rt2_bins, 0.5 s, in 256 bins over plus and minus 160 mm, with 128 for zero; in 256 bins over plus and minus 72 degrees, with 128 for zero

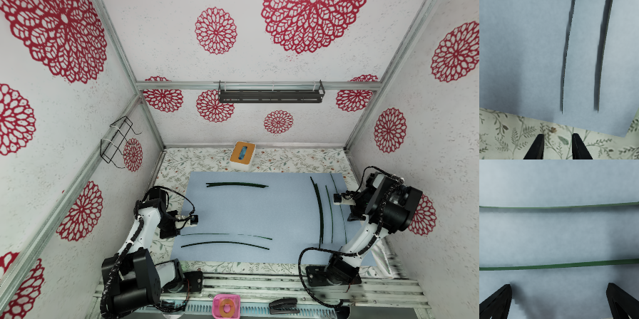R 266 -470 18, 3 20 -98, 98 -21 -1, 89. L 184 315 73, 11 -15 -98, -99 -11 -9, 27. Camera -155 46 901, 66 -1 -75, -4 -100 -2

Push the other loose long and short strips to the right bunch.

0 129 145 131 128 128 128 7 128 128 128 128 128 128 180
